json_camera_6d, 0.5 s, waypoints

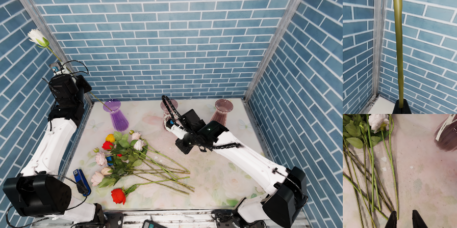R 37 135 711, -39 32 86, 60 -62 50, 17. L -422 -158 683, -38 -65 66, 90 -43 8, 1. Camera 846, -2 -63 -78
{"right": {"position": [0.037, 0.135, 0.711], "rotation": [-0.695, -0.717, -0.050, 0.604, -0.621, 0.500], "gripper": 0.017}, "left": {"position": [-0.422, -0.158, 0.683], "rotation": [-0.229, -0.622, -0.748, 0.897, -0.433, 0.085], "gripper": 0.001}}

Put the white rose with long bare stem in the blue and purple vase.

{"right": {"position": [-0.098, 0.166, 0.774], "rotation": [-0.816, -0.572, 0.076, 0.518, -0.668, 0.535], "gripper": 0.016}, "left": {"position": [-0.369, -0.130, 0.774], "rotation": [-0.040, -0.681, -0.731, 0.969, -0.204, 0.137], "gripper": 0.000}}
